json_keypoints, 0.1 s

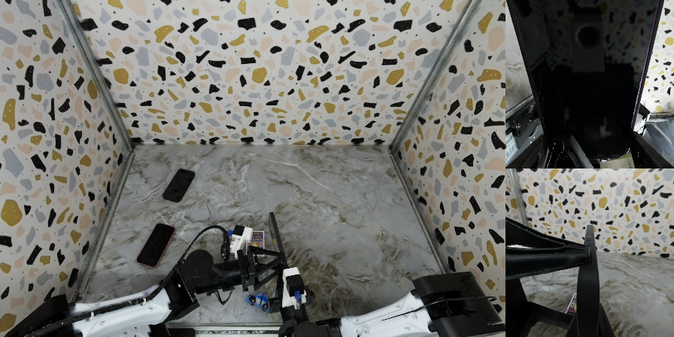R 125 -20 217, 98 18 2, 18 -98 3, 10. L 125 -5 236, 20 -98 2, -1 2 100, 74. Camera -138 62 889, 65 -1 -76, 0 -100 1
{"right": {"points": [7.1, -41.7, 214.8, 122.5, -5.4, 216.3, 127.9, -35.4, 217.0]}, "left": {"points": [101.2, 113.0, 233.8, 124.4, -3.6, 283.3, 125.8, -5.5, 189.5]}}

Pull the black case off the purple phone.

{"right": {"points": [7.1, -41.8, 214.8, 123.4, -10.6, 216.4, 127.0, -30.3, 216.9]}, "left": {"points": [101.5, 113.6, 234.0, 125.2, -3.3, 271.5, 125.9, -4.7, 201.7]}}
